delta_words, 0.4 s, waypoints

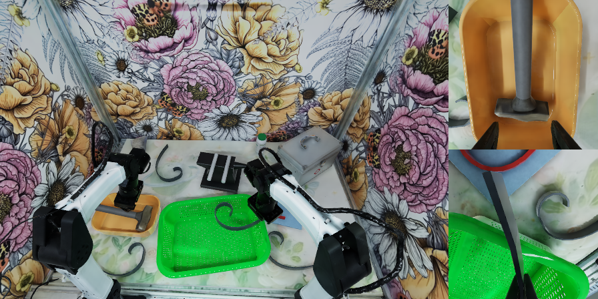R 127 735 364, 1 100 0, 60 0 -80, 4. L -355 746 429, -29 96 2, 9 0 100, 52. Camera 877, 0 73 68, 100 1 0

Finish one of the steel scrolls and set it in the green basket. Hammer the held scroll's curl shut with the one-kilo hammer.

R left 123 up 7 near 47 tipaway 1 ccw 12 tipleft 3 close 4 L right 0 tipaway 0 open 1
